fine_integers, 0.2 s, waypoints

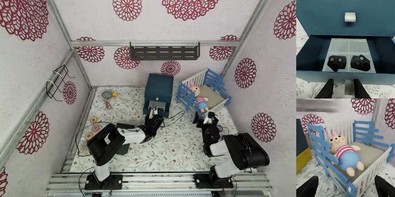R 357 -311 143, 99 -15 -4, -15 -99 -1, 94. L 378 15 115, 90 -13 -41, -15 -99 -2, 34. Camera -116 62 882, 64 -1 -77, -1 -100 0
35737,-31116,14302,21874,-1811,21051,9360,37828,1495,11468,25732,-2109,16637,3350

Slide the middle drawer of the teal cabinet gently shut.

35744,-31101,14317,21877,-1824,21066,9360,41715,-13,11267,24825,-2498,17486,3452
